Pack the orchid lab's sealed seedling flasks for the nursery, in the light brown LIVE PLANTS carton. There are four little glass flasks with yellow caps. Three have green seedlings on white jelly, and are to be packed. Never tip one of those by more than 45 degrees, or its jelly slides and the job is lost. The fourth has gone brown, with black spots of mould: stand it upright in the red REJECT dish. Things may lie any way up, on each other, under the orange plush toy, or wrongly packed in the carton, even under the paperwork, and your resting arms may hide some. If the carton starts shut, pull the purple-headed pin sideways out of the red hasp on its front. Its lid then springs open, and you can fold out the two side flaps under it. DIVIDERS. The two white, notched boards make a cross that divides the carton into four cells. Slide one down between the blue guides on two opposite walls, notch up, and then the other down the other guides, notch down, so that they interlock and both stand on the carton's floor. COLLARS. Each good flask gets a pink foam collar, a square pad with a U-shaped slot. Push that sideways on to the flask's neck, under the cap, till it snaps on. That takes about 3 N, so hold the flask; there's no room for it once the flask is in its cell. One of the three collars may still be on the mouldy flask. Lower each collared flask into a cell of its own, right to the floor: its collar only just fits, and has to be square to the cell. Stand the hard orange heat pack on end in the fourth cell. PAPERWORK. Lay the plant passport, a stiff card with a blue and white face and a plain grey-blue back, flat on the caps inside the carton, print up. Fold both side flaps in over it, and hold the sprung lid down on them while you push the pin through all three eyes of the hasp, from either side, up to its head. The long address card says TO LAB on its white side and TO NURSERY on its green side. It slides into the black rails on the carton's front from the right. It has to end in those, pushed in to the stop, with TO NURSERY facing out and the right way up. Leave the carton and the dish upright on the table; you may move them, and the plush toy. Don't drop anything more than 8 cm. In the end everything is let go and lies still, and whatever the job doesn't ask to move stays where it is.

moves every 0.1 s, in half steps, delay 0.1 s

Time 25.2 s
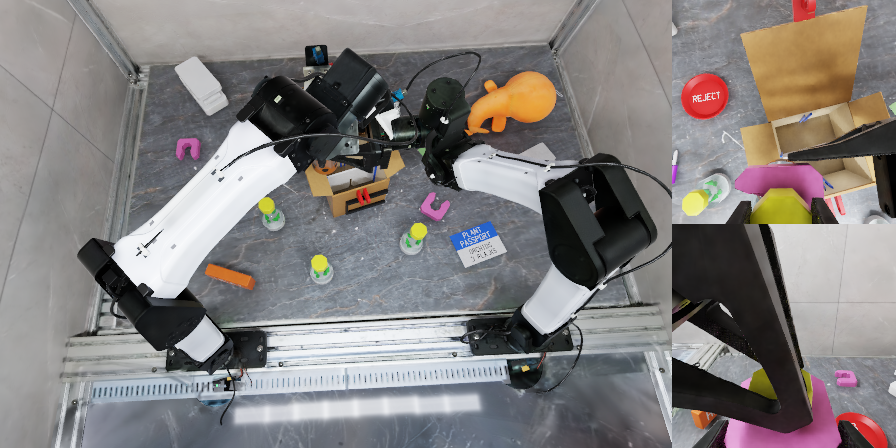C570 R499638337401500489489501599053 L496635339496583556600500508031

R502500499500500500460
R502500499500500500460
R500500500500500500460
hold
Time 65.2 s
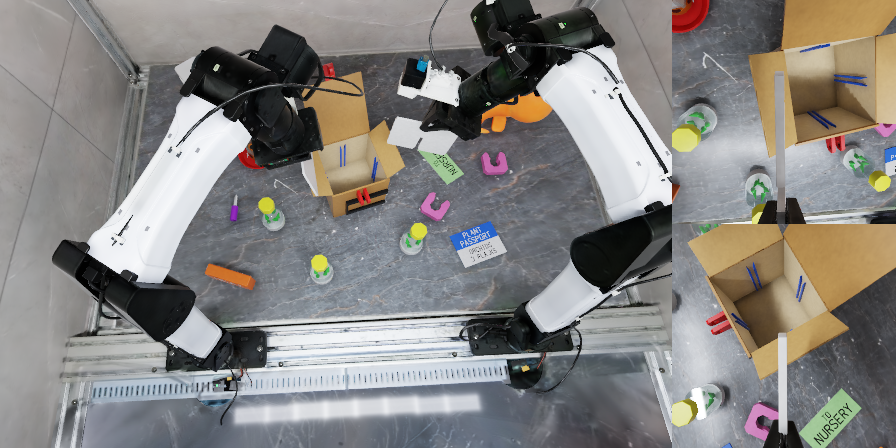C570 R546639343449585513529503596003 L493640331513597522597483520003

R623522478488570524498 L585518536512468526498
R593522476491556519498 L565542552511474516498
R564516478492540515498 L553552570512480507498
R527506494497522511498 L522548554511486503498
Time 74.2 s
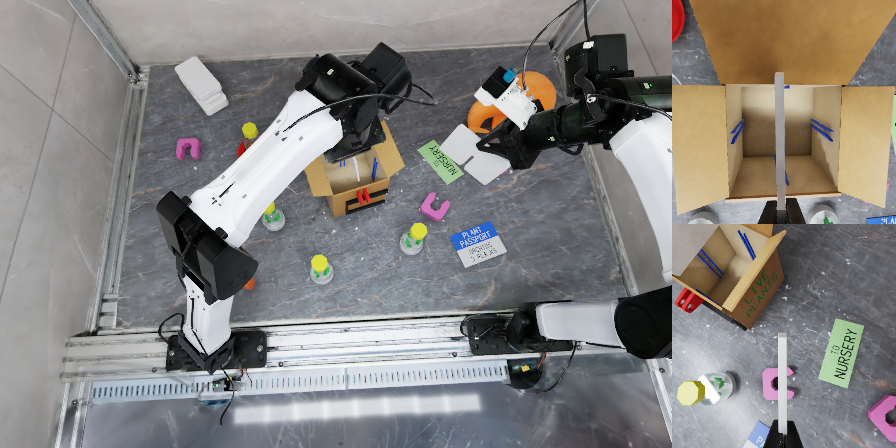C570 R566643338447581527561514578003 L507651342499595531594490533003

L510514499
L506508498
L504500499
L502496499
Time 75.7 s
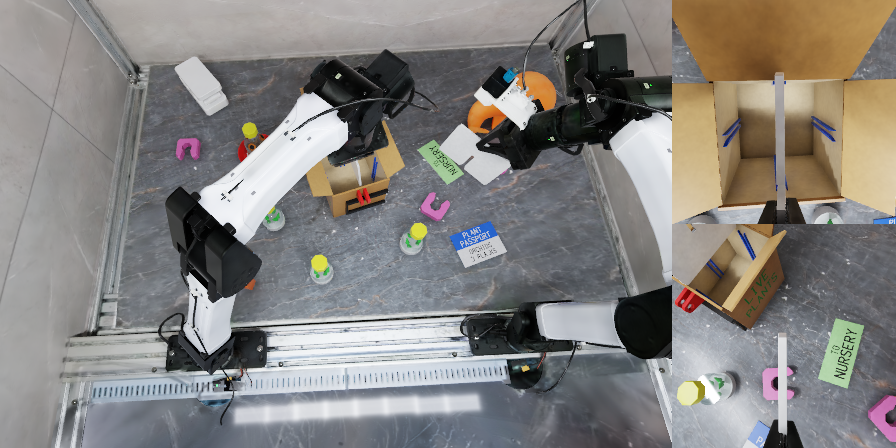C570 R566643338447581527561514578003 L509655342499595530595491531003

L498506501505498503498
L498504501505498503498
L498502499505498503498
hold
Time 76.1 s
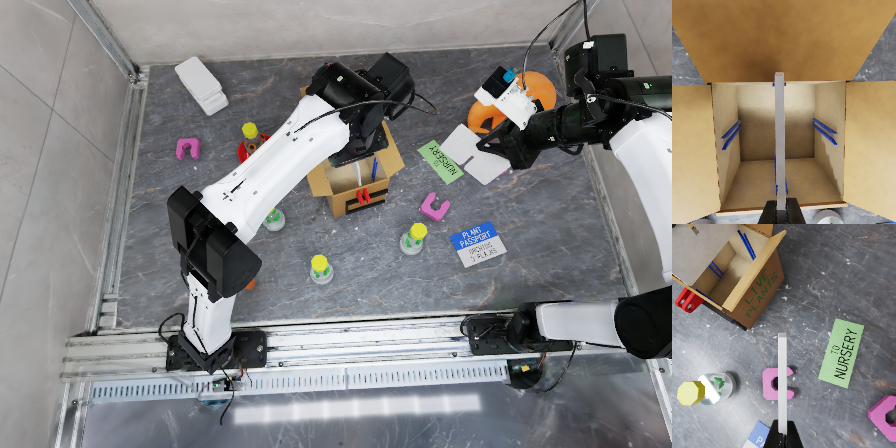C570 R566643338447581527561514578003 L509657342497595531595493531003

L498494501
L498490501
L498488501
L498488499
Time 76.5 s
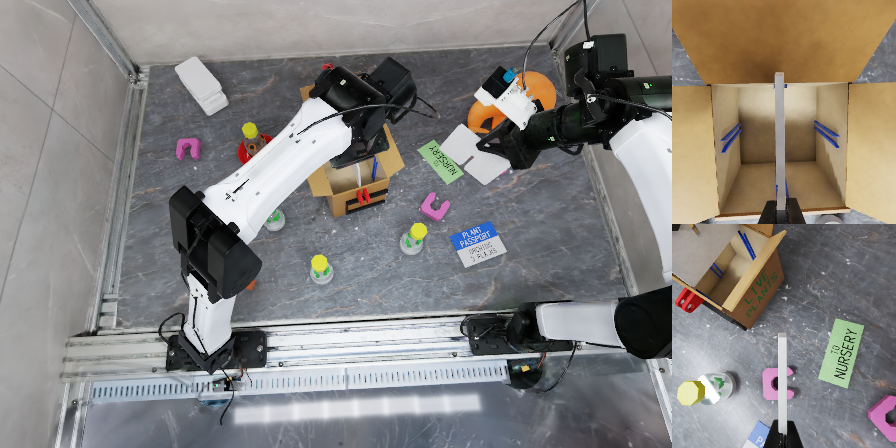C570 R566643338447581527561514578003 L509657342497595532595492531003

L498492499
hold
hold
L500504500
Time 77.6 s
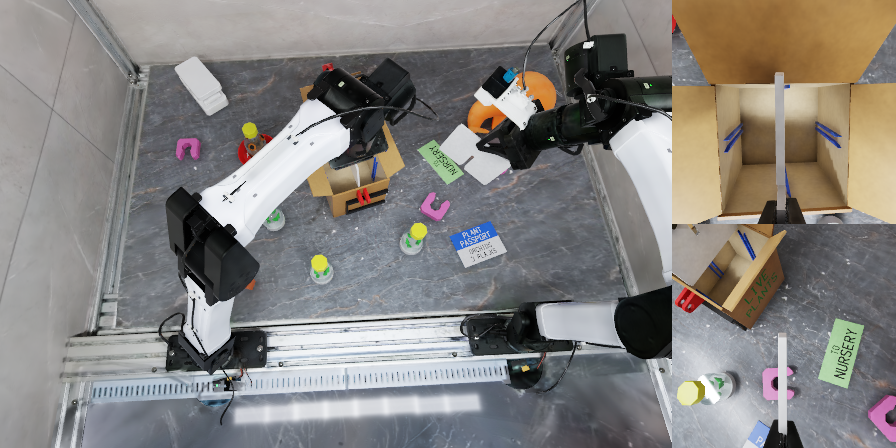C570 R566643338447581527561514578003 L508659342495595532595494531003

L512554505500498508498
L510564507499498511498
L509578508497498511498
L509584508496500509498
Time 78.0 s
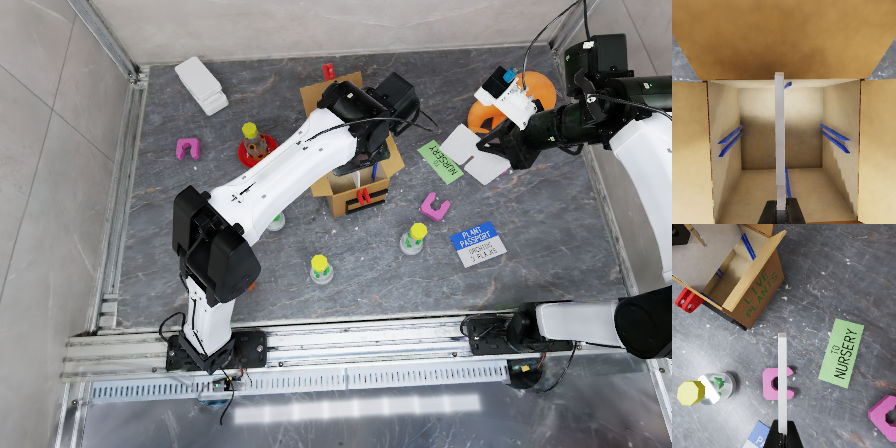C570 R566643338447581527561514578003 L509665342492594533595496532003

L506588507496500507498
L504586505496500507498
L504584505495500505498
L504582505497500505498
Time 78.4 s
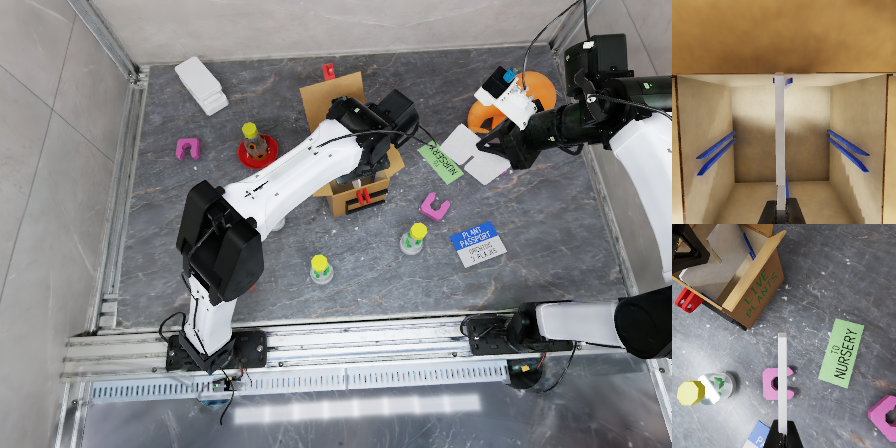C570 R566643338447581527561514578003 L510674342491594533595497532003

L504572505497500505498
L501560504497500505498
L501546504497500505498
L501536504497500505498
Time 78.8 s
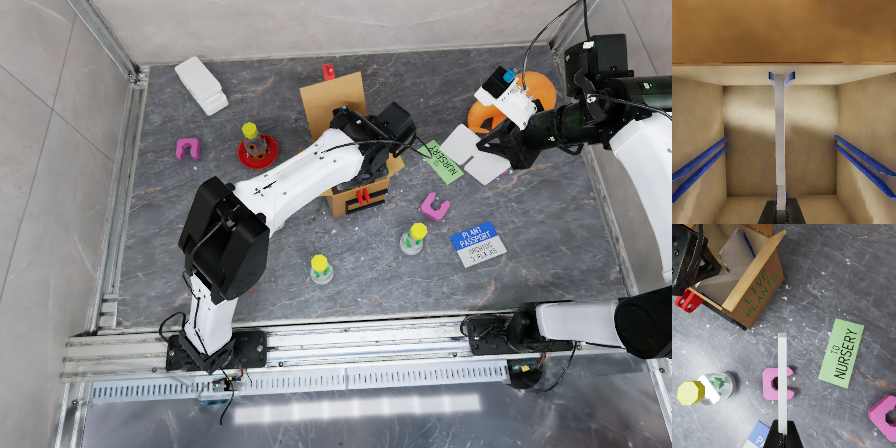C570 R566643338447581527561514578003 L510679342491594533595497532003

L501530504495500505498
L501530502495500505498
L501530502495500505498
L501526502497500505498
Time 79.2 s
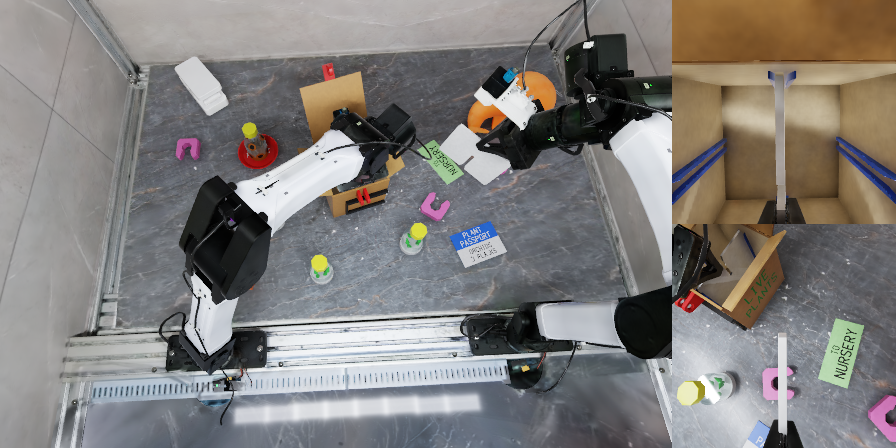C570 R566643338447581527561514578003 L510681342490594532595499532003

L501522502
L501512502
hold
hold
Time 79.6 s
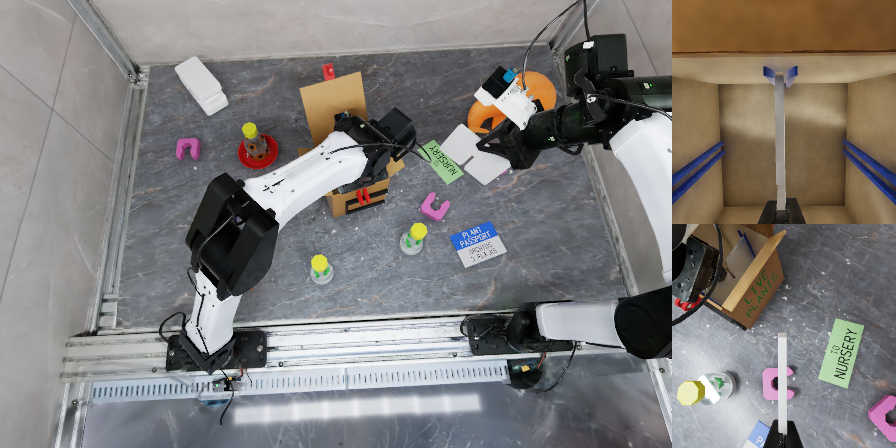C570 R566643338447581527561514578003 L510683342489594531595500532003

hold
L501498502500500500514
L501498502500500500510
L501498502500500500506
hold
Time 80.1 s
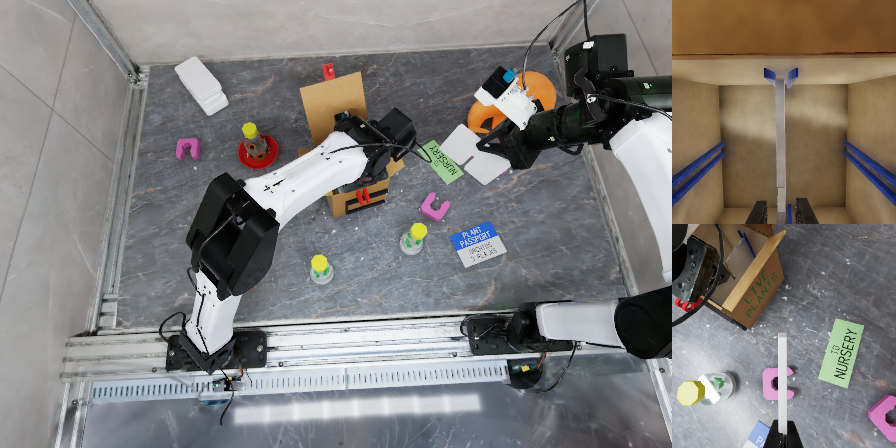C570 R566643338447581527561514578003 L510683342489594532595501532013

hold
hold
hold
L497478497
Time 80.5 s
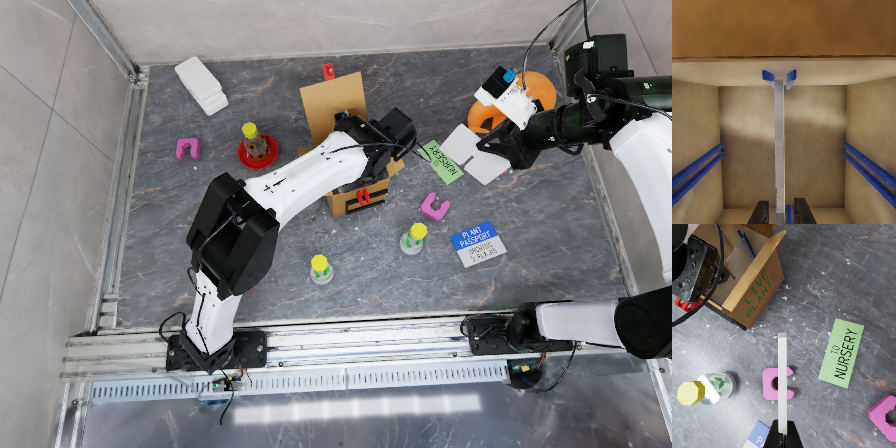C570 R566643338447581527561514578003 L510683343489594532595500532012

L493458491496500501500
L488426495496502501500
L481404499496504501500
R482498501500488494498 L458410491494516500500
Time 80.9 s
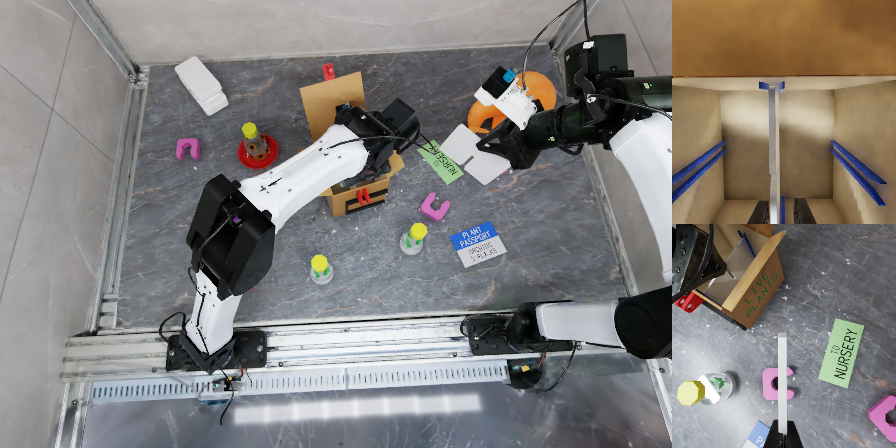C570 R566643338447581527561514578003 L511674344490594534595498532012

R463496502499474488498 L437426483488526503500
R428484510503452480498 L417436486494534500500
R396476515509436479498 L418432496502542493500
R373476507512426478498 L416434491508548491500
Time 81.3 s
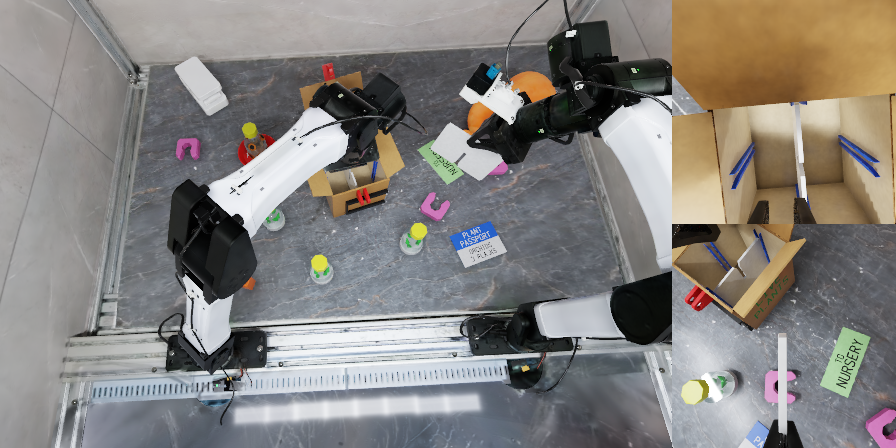C570 R556640340448583519547509588003 L500665344492594532598501521012

R366480497514422477498 L421434493512552490500
R362488481514420477498 L418438484517558495500
R361496471514420477498 L415442480522562496500
R362506460515422481498 L412450469525562499500
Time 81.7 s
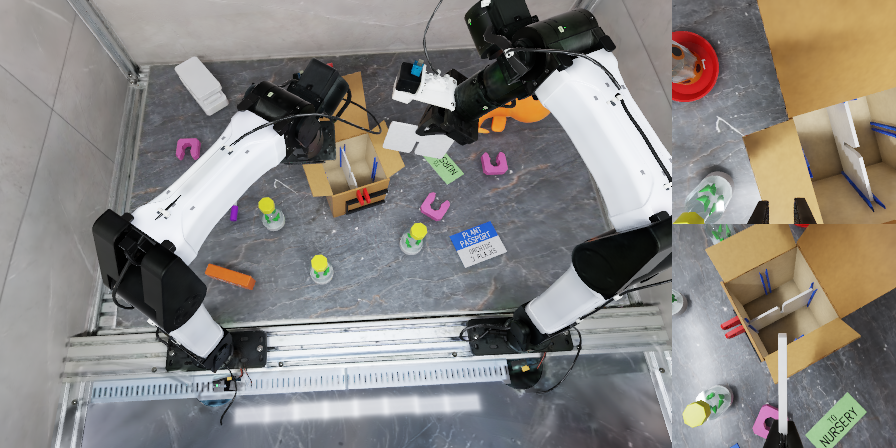C570 R532636340450587506507497600003 L484657342501593538600499499012

R365514455516426483498 L411452465527558501500
R393536476513440486498 L435464471523548502500
R419554500509454487498 L458474477520536503500
R457576539504476491498 L488486489515526500500
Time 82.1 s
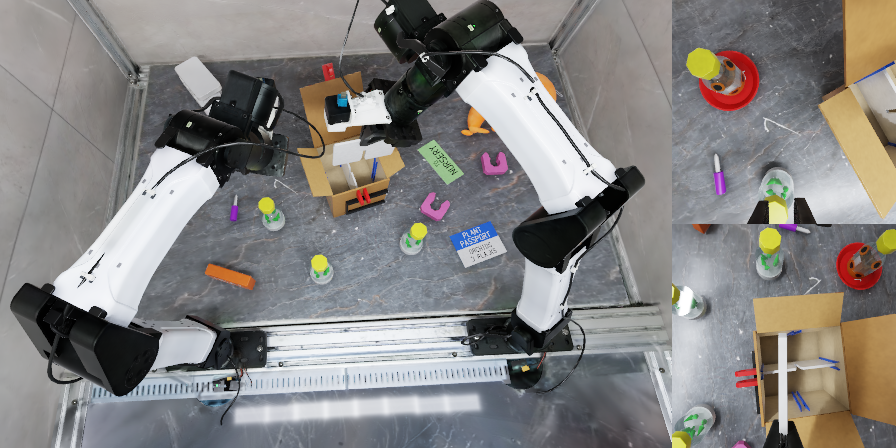C570 R511638335454589497473489596003 L469651337507589546598503480012

R480586570501492498498 L502496493508518498500
R494564554 L508494498507512496500
R500540535504500505498 L506492500507508494500
R495526512503496503498 L506492500507506494500
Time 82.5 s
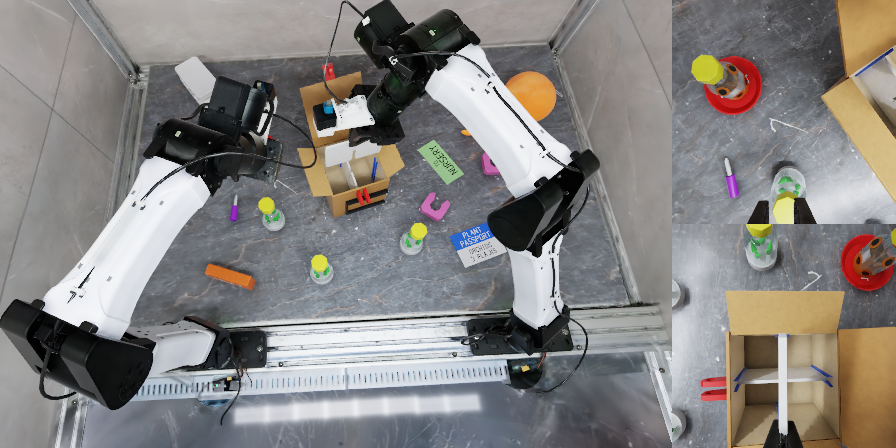C570 R510649343456590496471490595003 L468651336507588546596505474012

R491518498501496504498 L506492498506506492500
R489496497504496505498 L506492498505504495500
R491488496504496505498 L504492499505502495500
R493484496504496505498 L502496501
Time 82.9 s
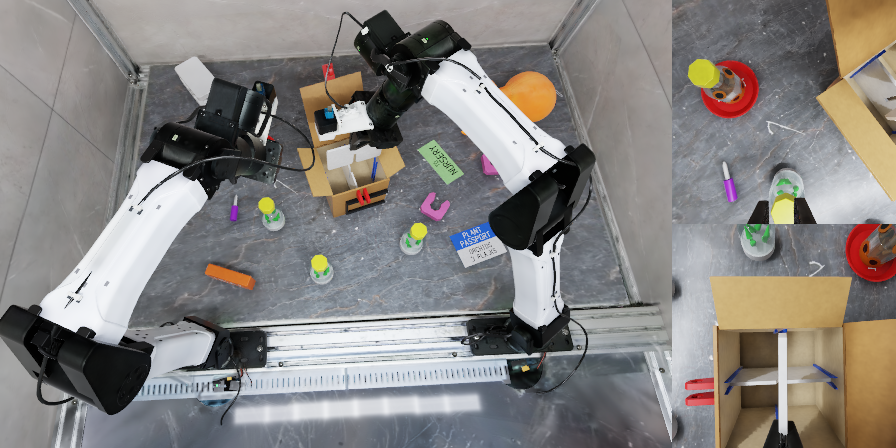C570 R510653344457590495471492595003 L469650336511587548596503472012

R495484495504496505498
R492484494504496505498
R494484493504496505498
R494484493504496505498
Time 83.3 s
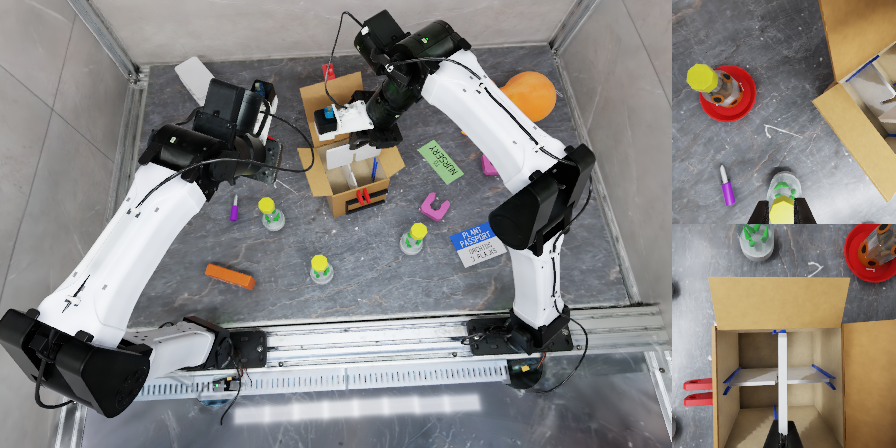C570 R510653344457590495470491595003 L469650336512587549596503472012

R496486495
R498490494
R499498496
R499504498
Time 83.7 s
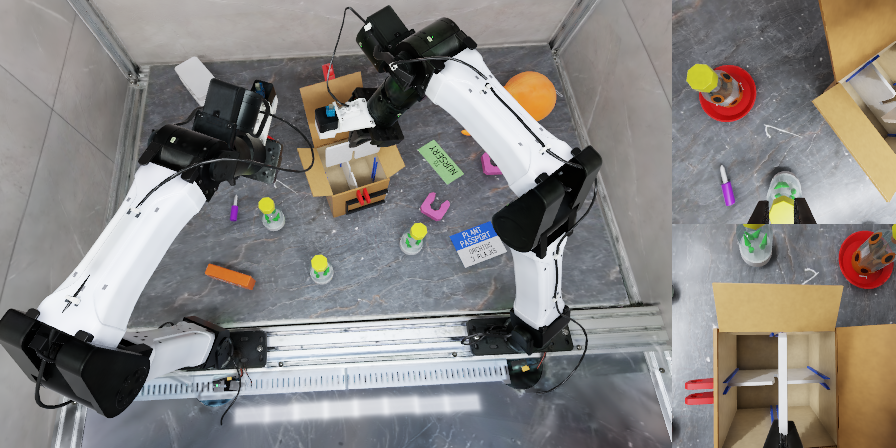C570 R509651343455589496470489595003 L469650336512587549596503472012

R498506501
R498504501
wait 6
R498510499
R496516499498500499498
R495522497495498497498
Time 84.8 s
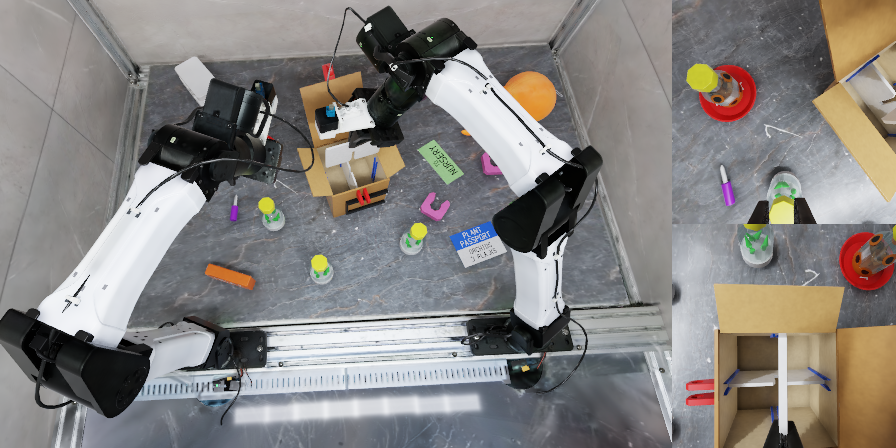C570 R509651343455589496469489595003 L469650336512587549596503472012

R495524497
R495522497
R495522497
R495520497
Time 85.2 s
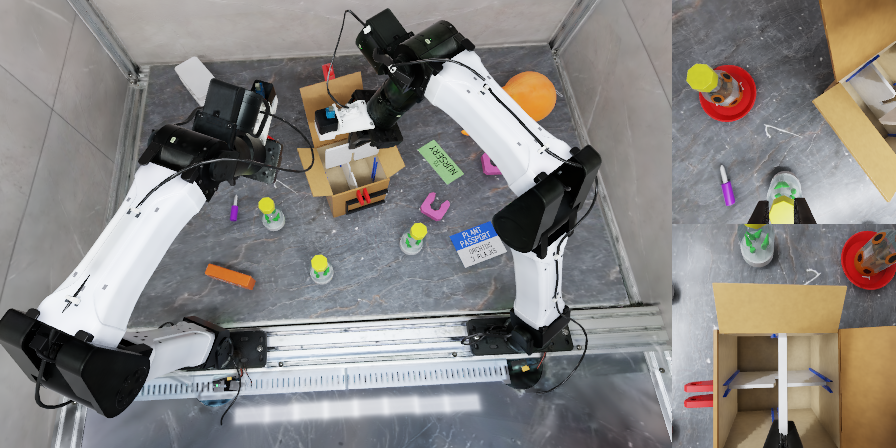C570 R509652343455589496469489595003 L469650336512587549596503472012

R495518497
R495518497
R497518497
R498518499
R498518499
R500516500
R500508500
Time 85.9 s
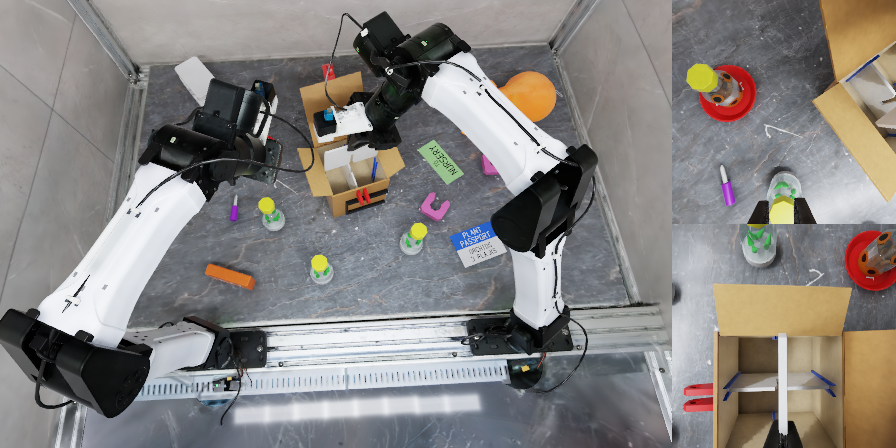C570 R509654343455589494469491595003 L469650336512587549596503472012

hold
hold
hold
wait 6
R501502502
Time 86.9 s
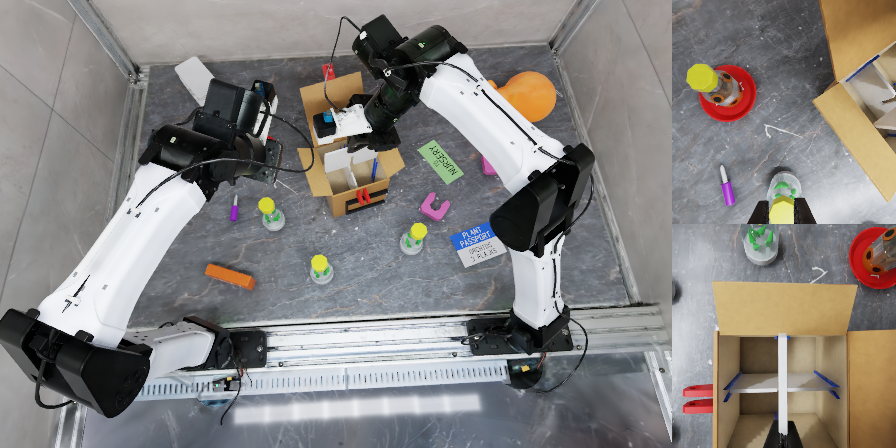C570 R509654343456589494469491595003 L469650336512587549596503472012

R501508502498500499498
R501520504
R502532506495500497498
R502540506493502496498
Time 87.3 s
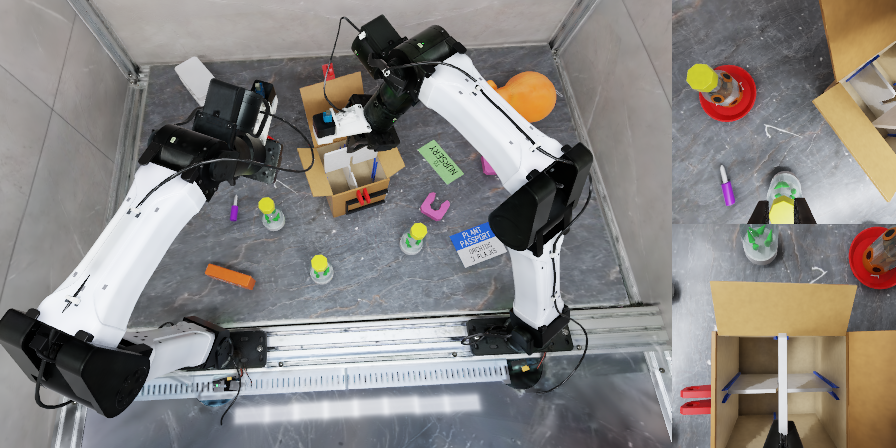C570 R508655343456589493468491594003 L469650336512587549596503472012

R500552508491502496498
R500566508488502495498
R500568508488502495498
R500568506491502498498
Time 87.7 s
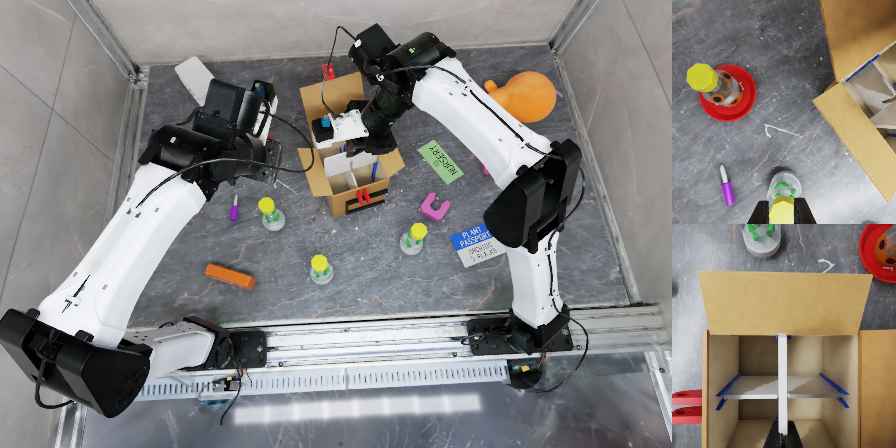C570 R508662344458590490468496595003 L469650336512587549596503472012

R500568506492500500498
R501568504494500502498
R499566504
R499566502
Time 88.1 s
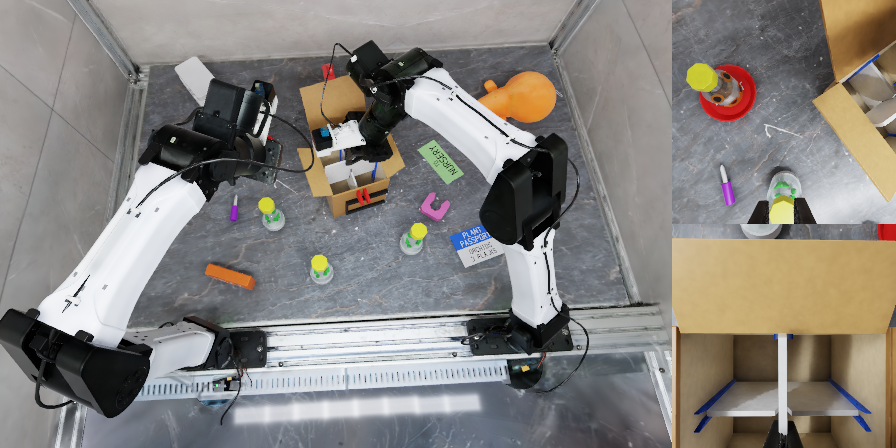C570 R508672344459590488468499595003 L469650336512587549596503472012

R499562504
R499550504
R501540504
R504532501
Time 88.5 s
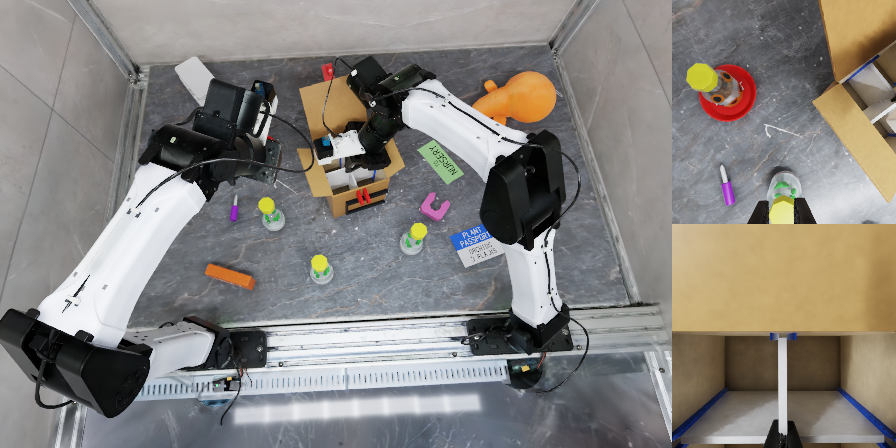C570 R508678344458590487468499595003 L469650336512587549596503472012

R502532501
R502532501
R502532501
R502530501
R502532501
R502532501
R502530501
R502530501
R502530501
R502532501
R502532501
R502532501
R502532501
R502530501
R502530501
R502532501
R502532501499502496514
R502530501499502498510
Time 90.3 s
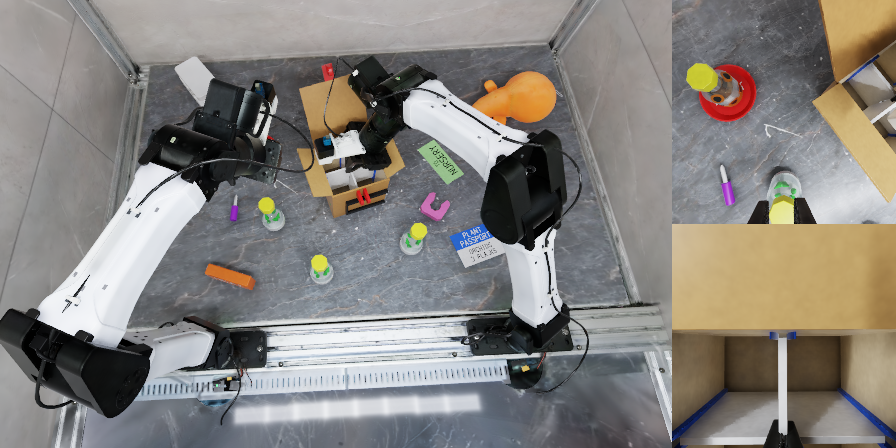C570 R508678344457590487468499595004 L469650336512587549596503472012

R502530501499502496508
R504530501499502496508
R504530501499502496508
R504530501499502496508
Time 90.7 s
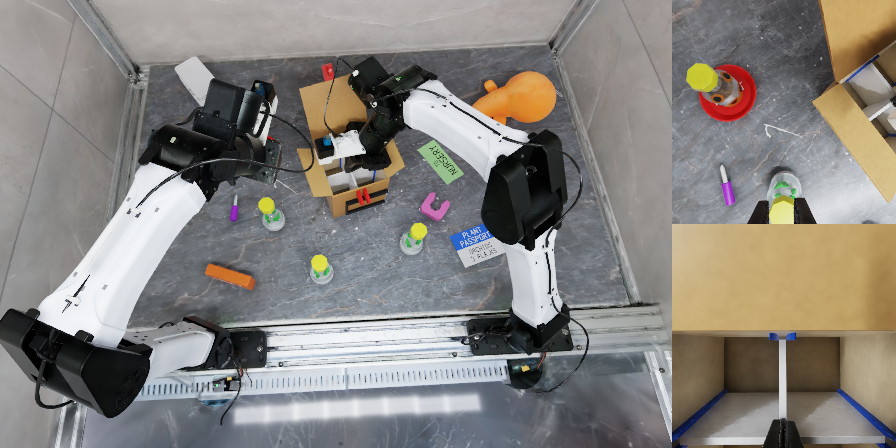C570 R508678344457589487468498595004 L469650336512587549596503472012

R504530501499502496508
R504530501499502496508
R504530501499502496508
R505530503499502496508
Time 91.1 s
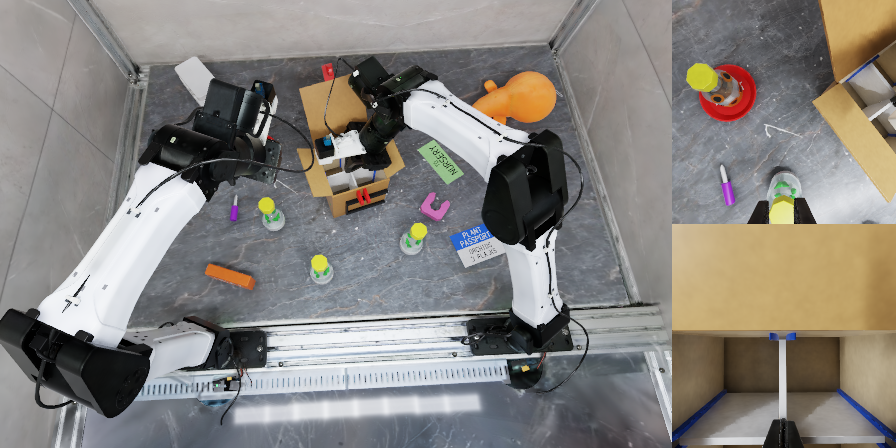C570 R508678344457589487468498595004 L469650336512587549596503472012

R504530501498502494508
R504530501498502494508
R505530503498502494508
R505530503498502494508
R504530501498502494508
R504530501498502494508
R505530503498502494508
R505530503499502496508
R504524501
R502520501
R502508499499500498500
R500496500
R500488500
R500480500
R500478500
R500474500
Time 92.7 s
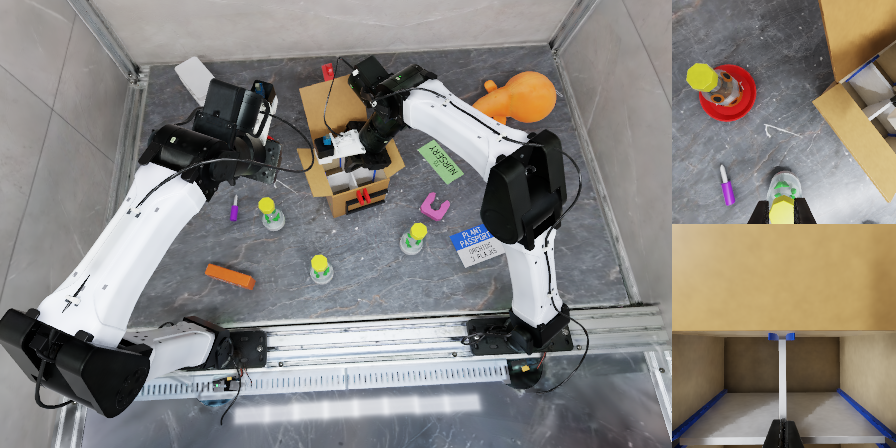C570 R508677345457589487468499595004 L469650336512587549596503472012

R500478500
R500482500
R500486500
R500486500
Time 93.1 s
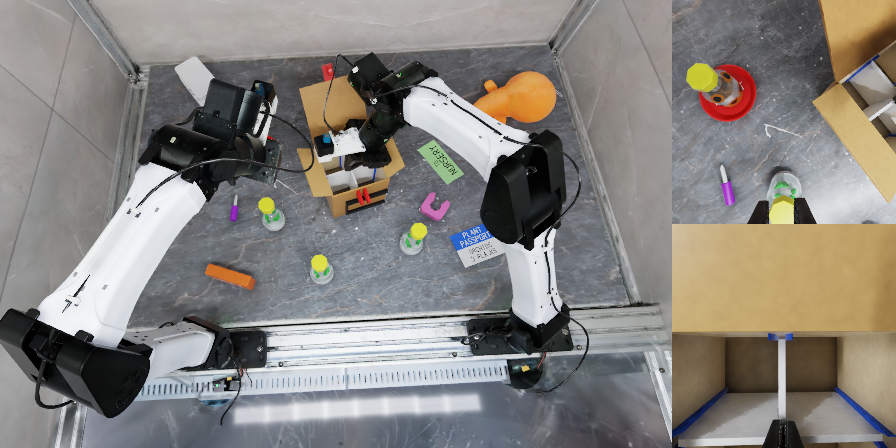C570 R508676345457589487468499595004 L469650336512587549596503472012

R500486500
R500486500
R500486500
R500490500
R501494498500500500495
R503498497500500500494
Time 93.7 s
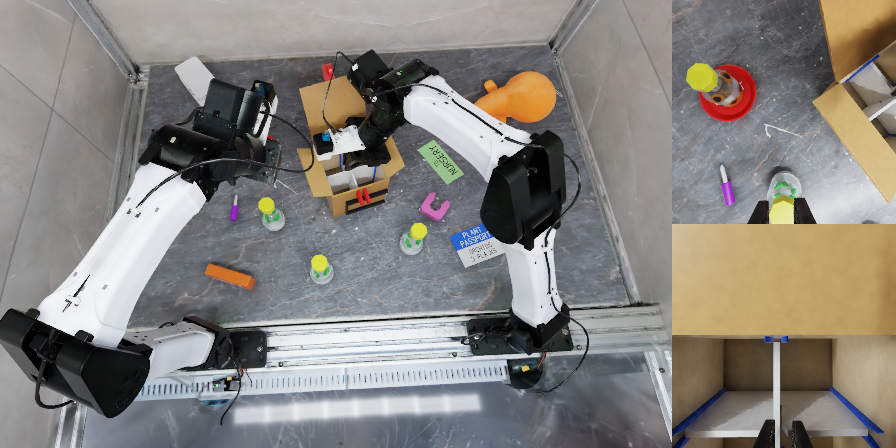C570 R507675345457589488468498595008 L469650336512587549596503472012

R503498497
R500500500
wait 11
R503482495498500499500
R506466492497500497500
R514432498498506501500
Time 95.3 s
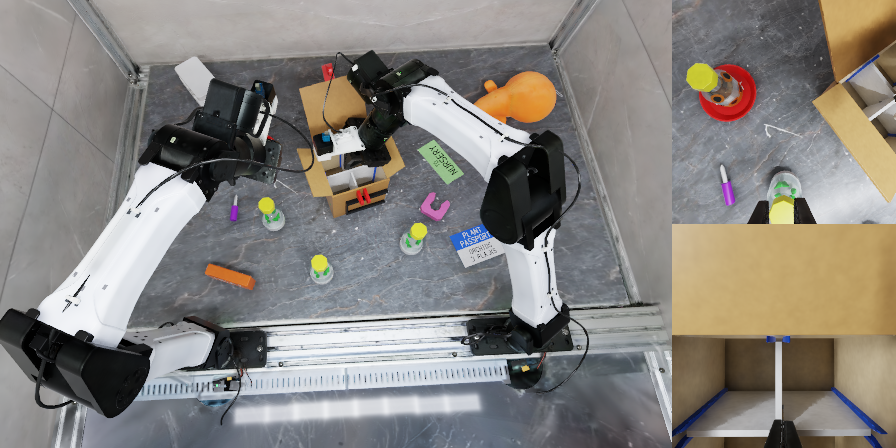C570 R508673345457589487468499595003 L469650336512587549596503472012

R519406507503512503500
R535414515507526509540 L519500495506500498540
R549424519510538514540 L538502489511502495540
R580432525513554515540 L574508475521506488540
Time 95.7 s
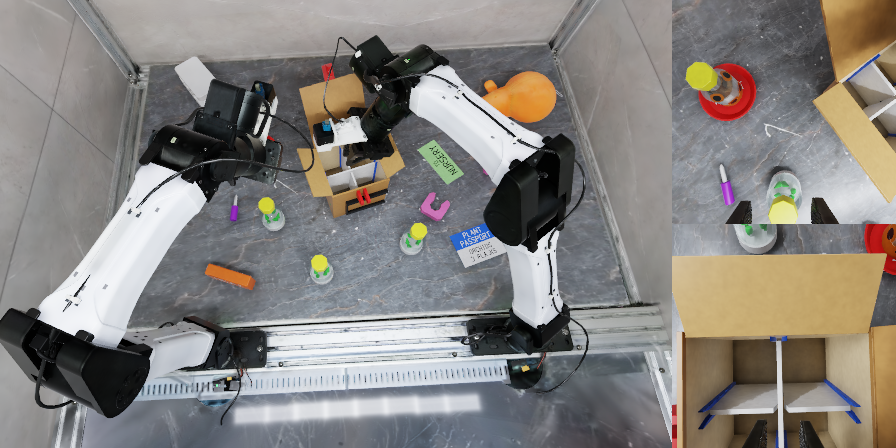C570 R512663344454588492478497597046 L472653334512587548596502471056

R593438536516564518540 L605502466532510482523
R599440542518572520538 L618498460540512478513
R602440544519574522519 L619494466541512476500
R606446545519578524505 L609494473538508474500
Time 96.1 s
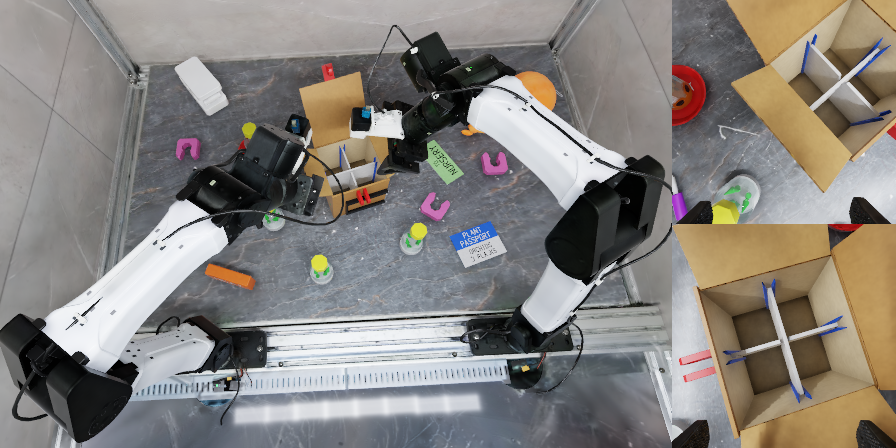C570 R529656344448585513511492599088 L489660324524580554591501459073

R611452545522580525500 L602490477537506475500
R616464544522582525500 L595494481533504478500
R621470547522584525500 L593498482529504479500
R632472548524590526500 L594498479529506479500
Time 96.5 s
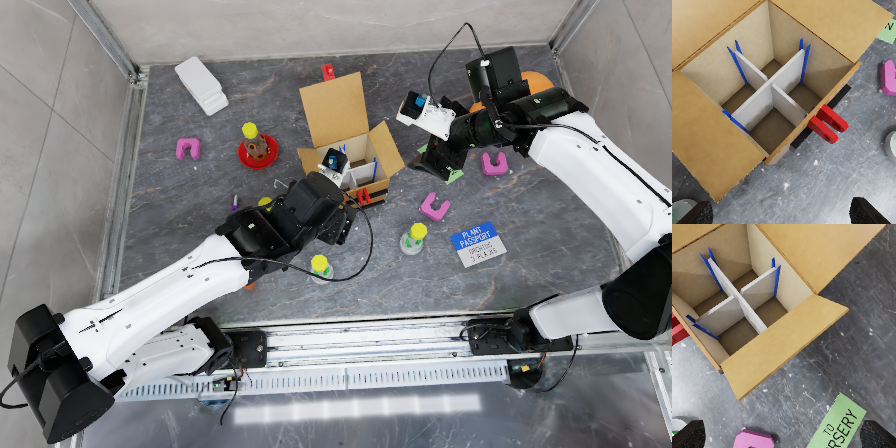C570 R546654345450579535545489589088 L502663317532573560588500453073

R643472549527594528500 L599502476531506477500
R640484547529590527500 L603502469531508477500
R636494547530586525500 L609498467532510474500
R618518548529576523500 L603494469530510475500
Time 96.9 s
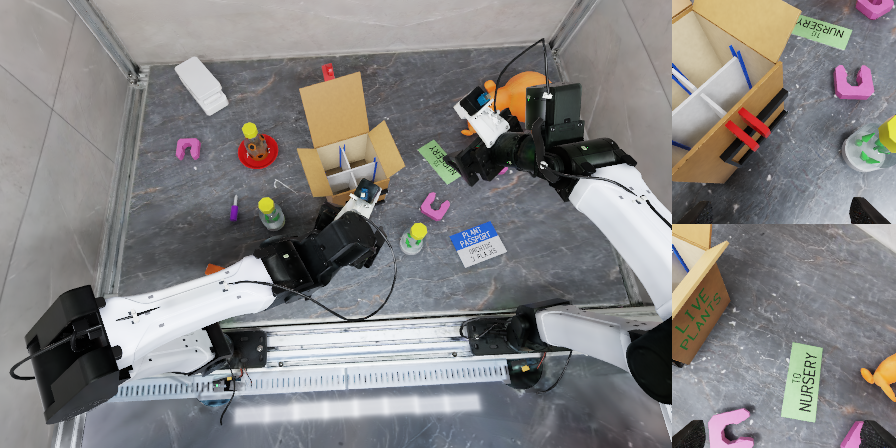C570 R569658346465570562582491556088 L519670309543564564583501444073

R609536548529570521500 L598492470528508473500
R601554548528564519500 L588492473526508476500
R601560548528562517500 L584492472525510478500
R599556547527558515500 L563506482519508480500
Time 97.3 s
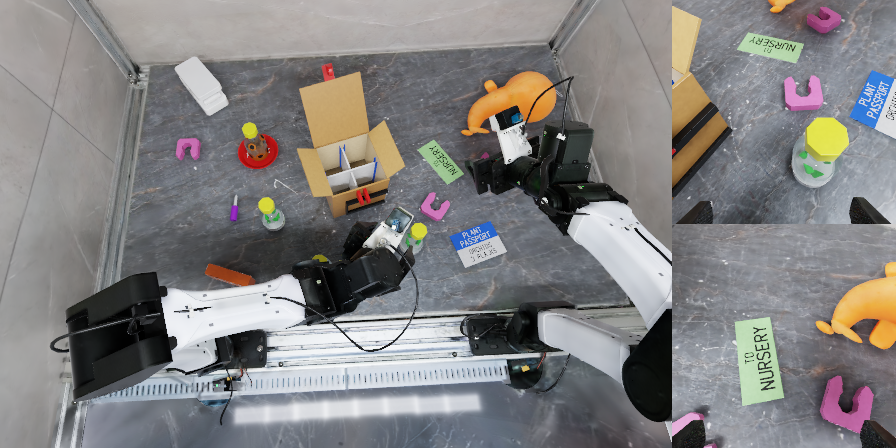C570 R581672347478566571595496532088 L531674304551556566579501438073

R597554543527558513500 L548518493515504481500
R580542542526548509500 L527534501510500485500
R565534540525538507500 L518542503509500487500
R546514545524526504500 L513540501509500489500
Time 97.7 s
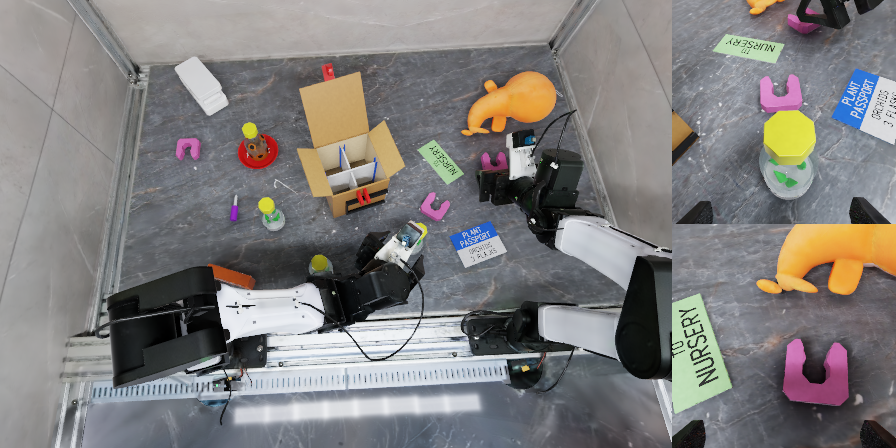C570 R591688348491566575599501511088 L535683302553553566577501437073

R534504546523518500500 L513538501509500489500
R524490541520512498500 L515534500507500490500
R521486531516510498500 L515532500507500490500
R519484524514510498500 L513530501507500490500
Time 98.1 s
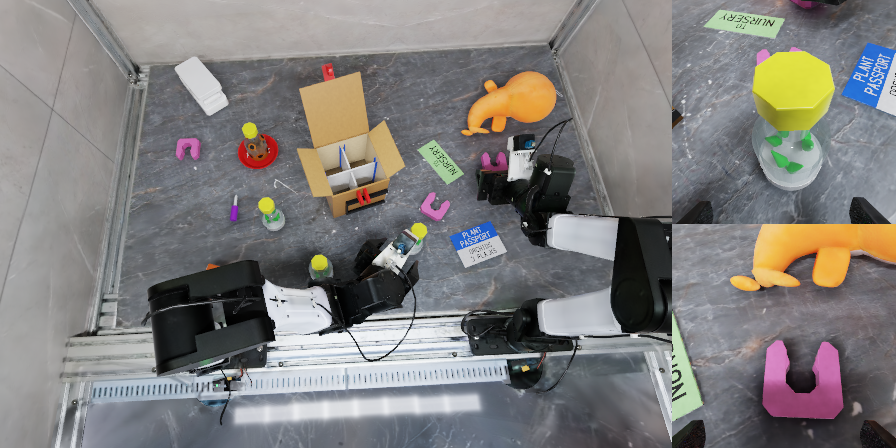C570 R593691351493562578600502508088 L535694303553553566578501437073

R520486519512508499500 L510530499506500492500
R519490515510508497500 L512512499508500491500
R518490513508508498500 L515494500507500490500
R520492511508508498500 L515484500507500490500
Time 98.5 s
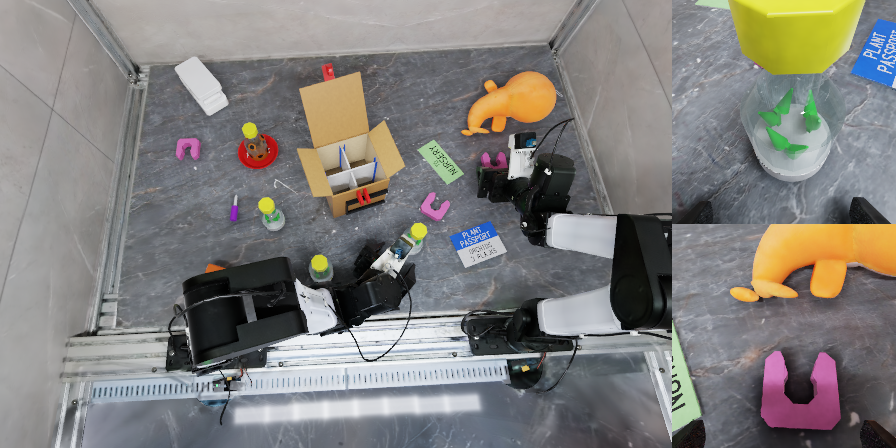C570 R593690352493561579600502507088 L535699303553552566578501437073

R518492512506508498500 L510484499506500492500
R515494510506508498500 L508490498505500495500
R510496507504506499500 L505492496505500496500
R508496506 L505492496505500496500
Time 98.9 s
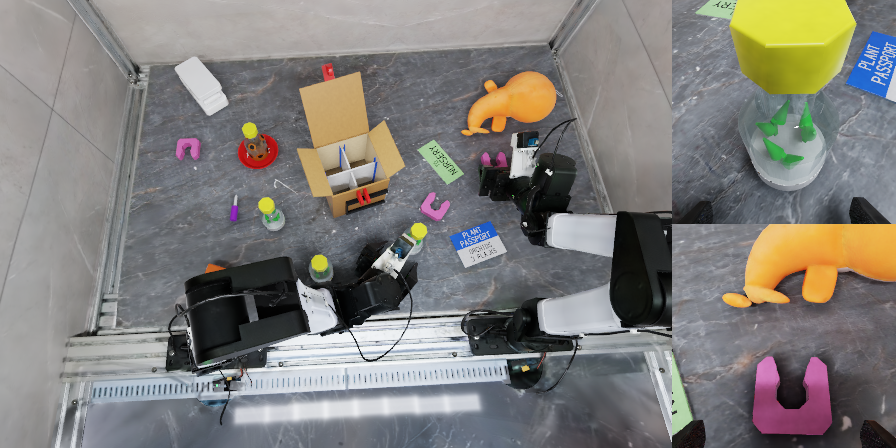C570 R594690353496559581600501505088 L536698303555550567578499437073

R505496503 L503494497
hold
hold
hold
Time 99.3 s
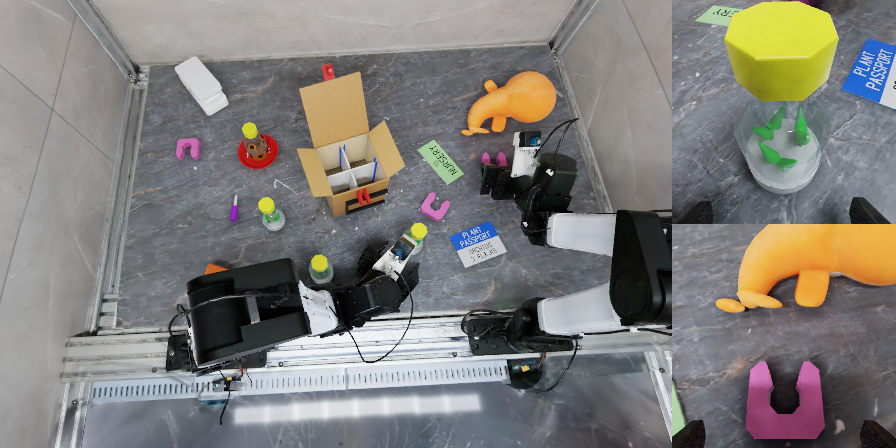C570 R595690353497558581600501504088 L536697303555548568578499437073

hold
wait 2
R499504504 L513504517
R499510511502500499500 L526506534
R500520521504500501500 L541506551
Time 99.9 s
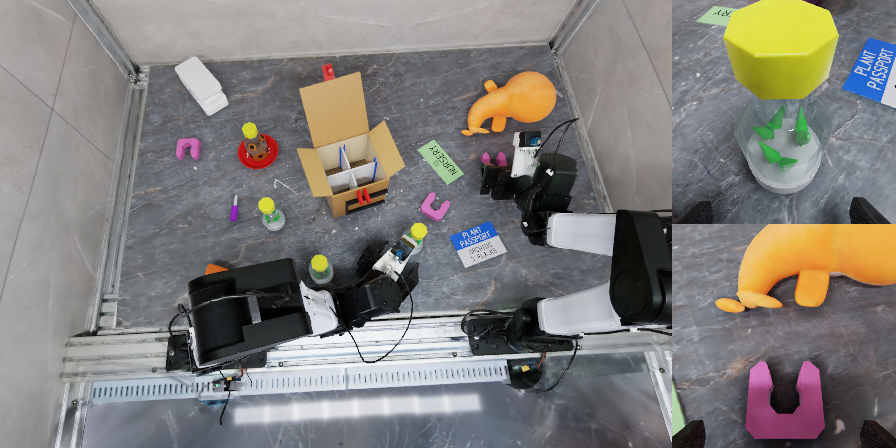C570 R595691353497559581600501503088 L538699304555549568578501437073

R502526530506500500500 L553496562501498496500
R500528529506500500500 L540496545
R497522528508500500500 L526502524
R498508523508500500500 L510504507
